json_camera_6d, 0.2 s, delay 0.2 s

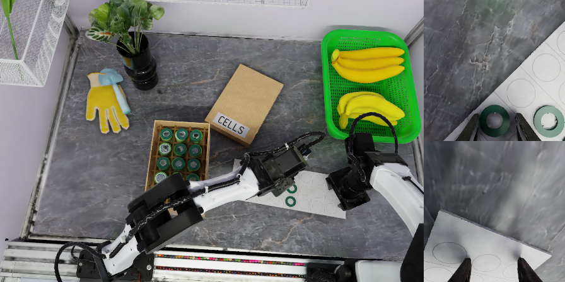R 357 157 884, -1 43 90, 36 85 -40, 49. L 199 95 907, 40 4 92, 57 77 -28, 37. Camera 901, 0 -34 -94
{"right": {"position": [0.357, 0.157, 0.884], "rotation": [0.934, -0.316, 0.163, 0.356, 0.846, -0.397], "gripper": 0.049}, "left": {"position": [0.199, 0.095, 0.907], "rotation": [0.715, -0.638, -0.286, 0.574, 0.769, -0.281], "gripper": 0.037}}

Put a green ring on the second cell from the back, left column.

{"right": {"position": [0.356, 0.161, 0.884], "rotation": [0.936, -0.311, 0.166, 0.353, 0.841, -0.410], "gripper": 0.050}, "left": {"position": [0.197, 0.096, 0.909], "rotation": [0.718, -0.639, -0.275, 0.575, 0.768, -0.283], "gripper": 0.025}}
